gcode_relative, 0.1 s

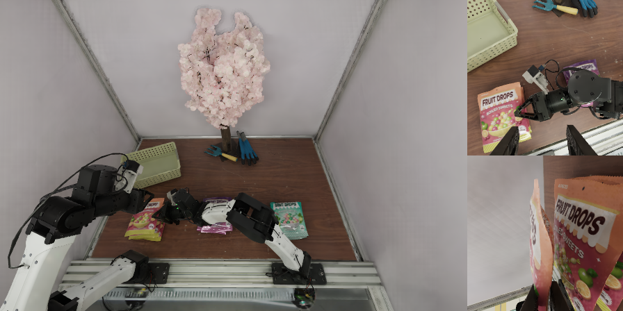R 195 277 93, -3 94 -33, -2 -33 -94, 12. L 178 237 312, 59 -24 -77, -26 -96 9, 46. Camera -125 -71 871, 65 2 -76, 1 -100 -2

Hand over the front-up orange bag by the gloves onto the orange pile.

T1 G91 G1 X-0.2 Y-0.3 Z-4.2 A-0.1 B0.2 C0.1 S8.0
T2 G91 G1 X0.0 Y0.0 Z0.0 A0.0 B0.0 C0.0 S45.6
